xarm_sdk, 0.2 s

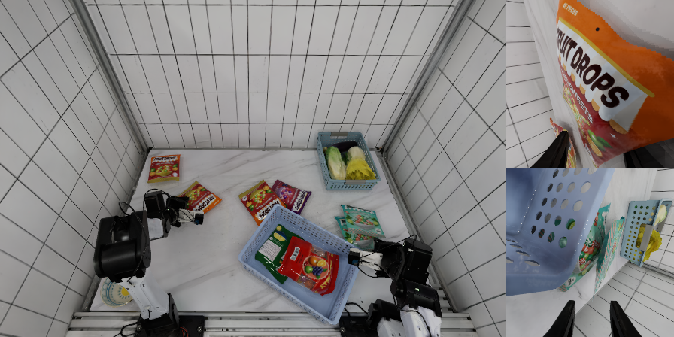R 215 -339 102, 77 -3 -63, 63 -1 77, 35. L 417 324 29, 77 -27 -59, -55 19 -81, 46. Camera -126 55 890, 65 0 -76, 0 -100 0
right.set_servo_cartesian([214.8, -339.2, 101.7, 129.4, 0.9, 88.3])
right.set_gripper_position(322)
left.set_servo_cartesian([417.3, 324.3, 29.1, -125.8, -0.3, -109.0])
left.set_gripper_position(425)

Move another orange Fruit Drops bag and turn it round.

right.set_servo_cartesian([199.9, -332.7, 99.8, 133.5, -0.1, 89.8])
right.set_gripper_position(329)
left.set_servo_cartesian([424.4, 322.5, 30.5, -125.8, -0.5, -108.9])
